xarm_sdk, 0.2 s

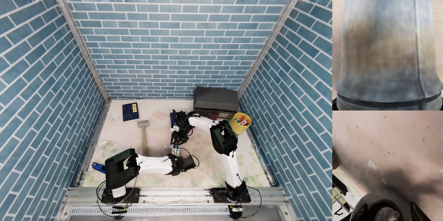R 292 -4 43, -38 48 -79, 22 -79 -58, 53. L 172 7 44, 48 -4 -87, -11 -99 -1, 94. Camera -119 65 897, 64 -1 -77, -1 -100 1
right.set_servo_cartesian([292.4, -3.9, 42.6, -143.7, 11.2, 23.6])
right.set_gripper_position(479)
left.set_servo_cartesian([171.7, 6.8, 44.4, -179.4, -29.0, -6.4])
left.set_gripper_position(846)

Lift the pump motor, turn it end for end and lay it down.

right.set_servo_cartesian([287.8, -4.0, 41.5, -143.7, 12.0, 24.3])
right.set_gripper_position(469)
left.set_servo_cartesian([170.9, 6.3, 43.9, -179.8, -28.7, -6.3])
